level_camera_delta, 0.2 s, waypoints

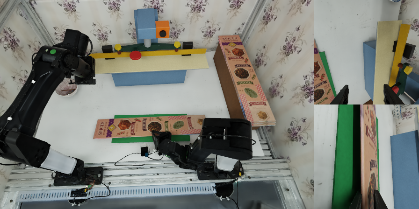R -14 801 318, -56 43 71, 0 -85 52, 15. L -265 565 483, -1 86 50, -4 -50 86, 48. Camera 840, 0 86 52, 100 0 0

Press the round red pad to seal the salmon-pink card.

R493510497488498499504 L500500500500500500501
